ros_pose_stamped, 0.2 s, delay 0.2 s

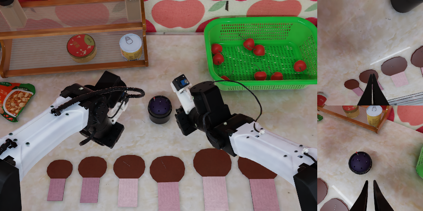R 393 -64 93, 58 39 -71, 55 -84 -1, 13. L 316 143 80, 10 -2 -100, -47 -88 -3, 1. Camera 0 1 848, 48 0 -88, -1 -100 0
right_pose: {position: {x: 0.3933, y: -0.0643, z: 0.0927}, orientation: {x: -0.887, y: -0.263, z: -0.363, w: 0.113}}
right_gripper: {position: 0.0126}
left_pose: {position: {x: 0.3162, y: 0.1431, z: 0.0796}, orientation: {x: -0.968, y: 0.244, z: -0.050, w: 0.001}}
left_gripper: {position: 0.0009}

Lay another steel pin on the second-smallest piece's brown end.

right_pose: {position: {x: 0.4025, y: -0.0485, z: 0.1042}, orientation: {x: -0.870, y: -0.274, z: -0.390, w: 0.123}}
right_gripper: {position: 0.0120}
left_pose: {position: {x: 0.2673, y: 0.1876, z: 0.0580}, orientation: {x: -0.968, y: 0.235, z: 0.088, w: 0.021}}
left_gripper: {position: 0.0000}
